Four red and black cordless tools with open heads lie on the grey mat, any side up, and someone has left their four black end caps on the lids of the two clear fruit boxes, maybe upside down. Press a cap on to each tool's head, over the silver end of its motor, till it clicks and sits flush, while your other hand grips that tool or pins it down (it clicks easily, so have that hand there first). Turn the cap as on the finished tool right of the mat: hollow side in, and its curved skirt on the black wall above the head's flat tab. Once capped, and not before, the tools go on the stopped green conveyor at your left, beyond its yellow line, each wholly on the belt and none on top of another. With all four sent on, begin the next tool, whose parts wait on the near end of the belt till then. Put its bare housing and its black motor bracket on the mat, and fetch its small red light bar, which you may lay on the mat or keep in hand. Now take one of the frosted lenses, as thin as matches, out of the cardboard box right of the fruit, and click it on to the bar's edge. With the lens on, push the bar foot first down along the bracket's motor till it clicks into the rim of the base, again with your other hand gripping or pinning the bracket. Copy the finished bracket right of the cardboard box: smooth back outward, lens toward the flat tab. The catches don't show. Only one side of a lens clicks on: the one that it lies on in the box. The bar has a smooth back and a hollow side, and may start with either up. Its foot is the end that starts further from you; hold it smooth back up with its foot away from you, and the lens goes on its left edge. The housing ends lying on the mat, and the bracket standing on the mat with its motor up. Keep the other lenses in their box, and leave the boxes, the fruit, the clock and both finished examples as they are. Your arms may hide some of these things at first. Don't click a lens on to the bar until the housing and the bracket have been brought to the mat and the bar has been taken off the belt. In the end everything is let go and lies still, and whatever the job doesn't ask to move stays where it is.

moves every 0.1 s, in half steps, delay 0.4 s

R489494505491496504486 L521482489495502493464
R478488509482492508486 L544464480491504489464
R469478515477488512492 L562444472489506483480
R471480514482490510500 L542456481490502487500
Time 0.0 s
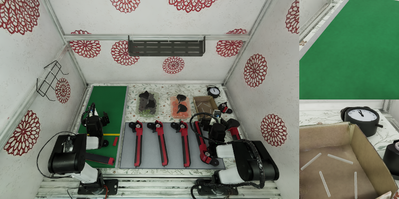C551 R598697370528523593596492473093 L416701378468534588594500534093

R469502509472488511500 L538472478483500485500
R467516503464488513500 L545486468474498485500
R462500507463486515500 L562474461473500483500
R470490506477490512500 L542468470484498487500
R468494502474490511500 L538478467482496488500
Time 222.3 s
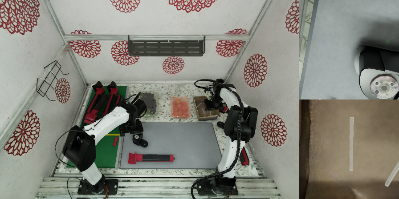C551 R599707390498599516599500514024 L476697342494600503596505528075

L459502491510440513500
L459502489510440513500
L459502491512440512500
L459502491512438512500
L459504491514440514500
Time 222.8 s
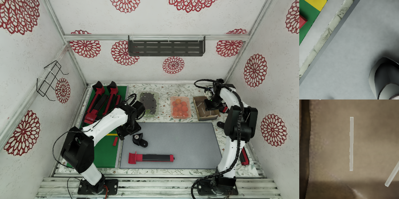C551 R599707390498599516599500514024 L471698340489599503580507560075

L467500494511454511500
L467500494511458511500
L470500495511458511500
L469500493509462511500
L467502494509460511500
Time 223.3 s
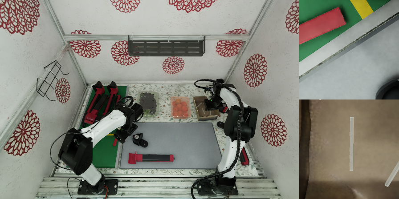C551 R599707390498599516599500514024 L467700339484599504555506583075

L466502492511456511500
L466500492511460511500
L474498494508472510500
L480496498506484508500
L481498497503490507500
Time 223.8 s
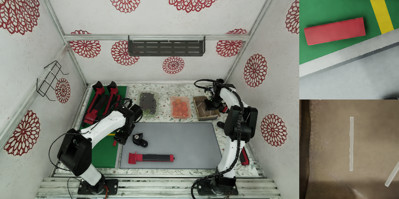C551 R599707390498599516599500514024 L465701338480598505535503594075

L481498497501494508500
L481498495500496506500
L482498494500496506500
L487496495
L493498494
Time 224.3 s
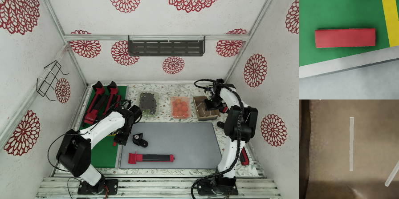C551 R599707390498599516599500514024 L463701338478597506523499597075

L496498495
L498500496
hold
hold
hold
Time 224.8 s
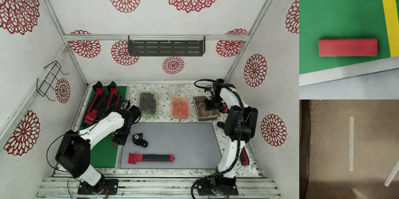C551 R599707390498599516599500514024 L461701338476597506520499598075

hold
R510500498500514500491 L478516505
R517498495500526500491 L456532509
R522498495500530500494 L448538511
R527500491500536500500 L466540516505504496500
R526504489499538498500 L485538521508506494500
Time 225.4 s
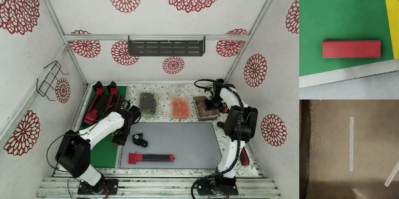C551 R600707390498599516599500514022 L461701338475597505520500598075

R526508489497538499500 L494538522508508494500
R520512490497530497500 L498528522508506494500
R521514489497530497500 L503524523507506497500
R521514489497530497500 L502522521507504497500
R523514488497530497500 L501524517506504498500
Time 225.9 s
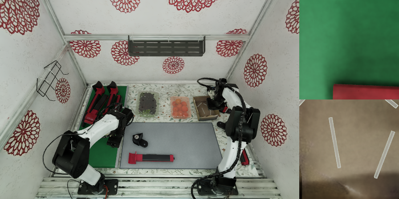C551 R603705390499598517600501497015 L452708337474597502518503598075

R523512488497530497500 L499526513
R517514489497522497500 L499526513
R511514491497514497500 L498528512
R507514491497508497500 L498528512
R507514491498506496500 L500522511
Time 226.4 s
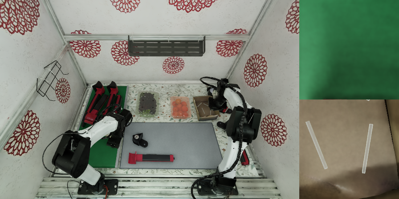C551 R606705389502599517598502480015 L451712338475597504519500598075

R507514491498506496500 L501516513
R506512493498504496500 L500512511
R506510498 L501512508
R504506500 L500510506
R504506500 L500510506
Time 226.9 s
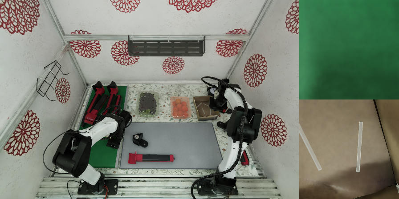C551 R607705389503599517597502474015 L450715338476597505519499598075

R502504499 L500510506
L500506504
L499502503
hold
hold
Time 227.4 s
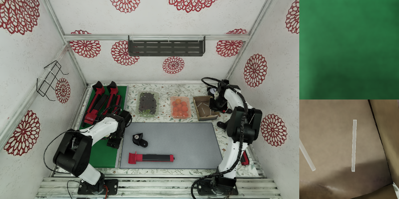C551 R608706388505599517596500473015 L451715339476597506520499598075

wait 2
L501500502500500500460
L501500502500500500460
L502500504502500499460
L502500504500500500460
L502500504500500500460
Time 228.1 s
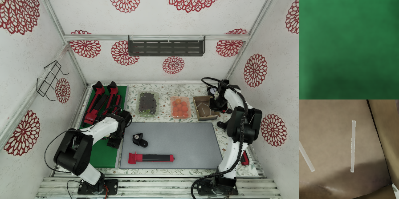C551 R608706388505598517596500473015 L450716339476597506520499598066

L502500504500500500460
hold
hold
hold
hold
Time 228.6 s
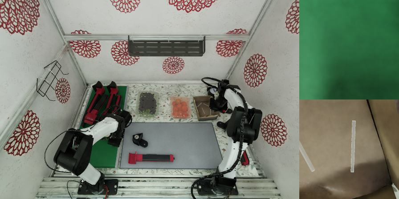C551 R608706388505598517596500472015 L450716339476597505520500598054

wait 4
R506526515498502501500
R511548528
R515562537498504501500
R514562540
R512544540506504500500
R509528537510502498500
R507516534510502498500
R506520526507502497500
R504522520
R504526516
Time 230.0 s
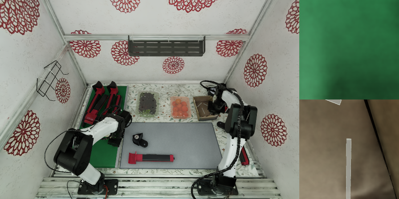C551 R609718390504599512596500471015 L450716339476597505520500598054

R503528512
R502530510
R504532509
R503530507
R503524507
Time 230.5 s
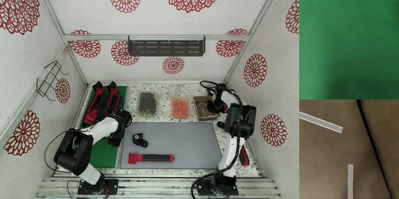C551 R610720394505599516596500471015 L450716339476597505520500598054

R502518506
R502514506
R502514506
R502514506
R502514506
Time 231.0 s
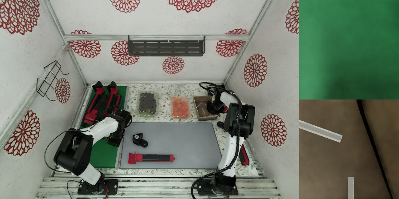C551 R610723394505599516596500471015 L450716339476597505520500598054

R502514506
R502514506
R502514506500500500486
R502514506500500500486
R503514501
R504510498
R504510498
R502510499
R502510499
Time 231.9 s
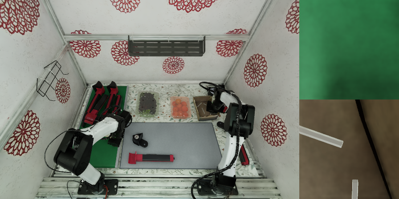C551 R610722395505598517595500470002 L450716339476597505520500598054

R502510499
R502510499
R502510499
R502510499
R502510499
R502510499
R502510499
R499478498 L501474502
R499448498500500500500 L500450500
R498406496 L509424501503510503490
R498368496 L515408500508522503490
R489352489501496502500 L520418496509530507490
R479354476500490504500 L523438493510534509490
R469368463496486506500 L520456492508534510490
R448382448494474511500 L524464495511536511490
R431386444497462514500 L528462499515540509490
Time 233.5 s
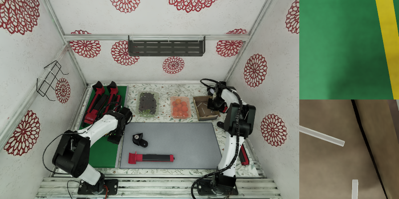C551 R611715397505598517595500470002 L452708341475596509525497597054

R434404451499464513500 L522466502514532507490
R422412452501460517500 L525470503516534506490
R415420453503456518500 L528472506516538508490
R406426446502450521500 L537474506521546509490
R400430442503446523500 L539474505522548510490
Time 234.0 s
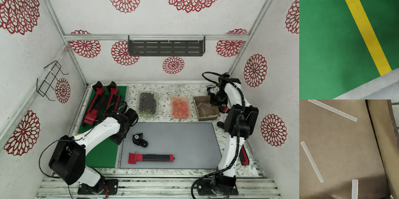C551 R607701394501599514598502478002 L457702340473594520547495588054

R396438437502444525500 L538476508524548512490
R398448436503444527500 L541474511524548512490
R399452434503444527500 L542476513526546511490
R397454434503444529500 L542476513526546511490
R398452436505444528500 L544478512528546510490
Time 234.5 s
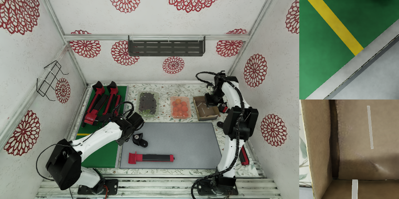C551 R594695388489599510599511503002 L463700340474590534568492573054

R398454436506446530500 L547476513528546510490
R397456434506446530500 L549476514531546511490
R397456434507446532500 L552476515532546510490
R398456436507448534500 L554478515532546510490
R398456436507448534500 L556478516532546510490
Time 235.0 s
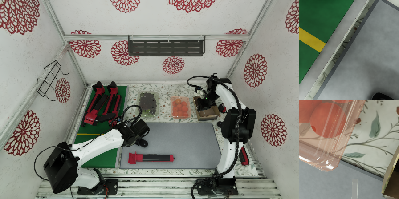C551 R577696380474597502591524533002 L470699340479583551587493548054

R398456436508450536500 L559478517534544510490
R398456436509450537500 L562478518536544509490
R425452451509464531500 L547476515529530503490
R426450453509464531500 L550474516529530503490
R421452450509462533500 L556476516532532504490
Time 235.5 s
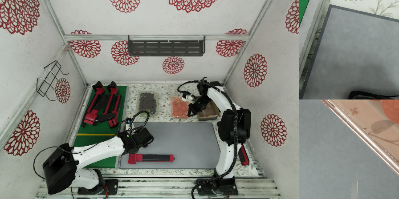C551 R560697371462592491573536558002 L478700341488574566598499520054

R433454454508468529500 L548482511527526502490
R424458447507466532500 L551488509528526506490
R419458447506464534500 L557488511531528507490
R434458456504470531500 L550488510526524505490
R425458451505468533500 L553488508528524506490
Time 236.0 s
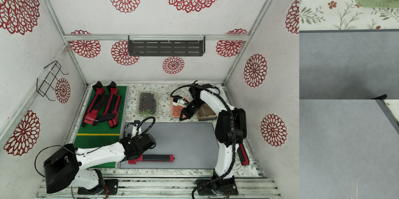C551 R547698365453586482553544573002 L485701342498563577600506498054

R422464448502466536500 L559484512532524504490
R435468453500472530500 L553486508529522503490
R434470451500472530500 L551486507529520503490
R440474455497476529500 L551478507528518499490
R444476458496478528500 L552478506527516497490
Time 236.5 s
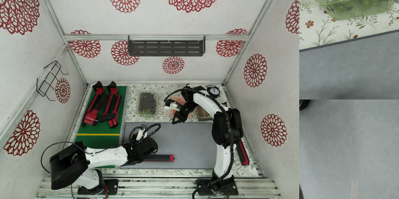C551 R535697359447581475533547582002 L491703343505554584597517484054

R446476459495478526500 L547478504524514496490
R462474466496484521500 L536474504519510494490
R476470473497490519500 L536476503519510494490
R485466480495496515500 L536478503517510495490
R490468480495496513500 L535486501518510497490
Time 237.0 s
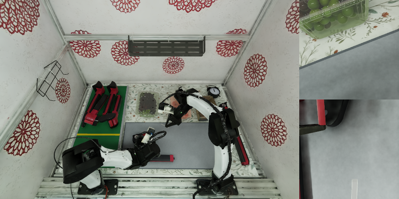C551 R525697354442575468514548587002 L497707344510544589592529475054

R490468480494496511500 L534484499516510496490
R490468480494498511500 L534482499517510495490
R492470482495498509500 L536480498517510493490
R494474485496498506500 L532482498515508494490
R497478488 L525478498511506491490
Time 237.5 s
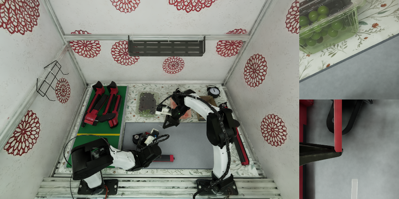C551 R522698352440573465508548587002 L501707345513537592589536473054

R498482494 L521476498508504488490
R498484501 L518476497507504486490
R499486503 L516480496505504487490
R500490504 L516482496504504488490
R501494502 L513486495502502490490
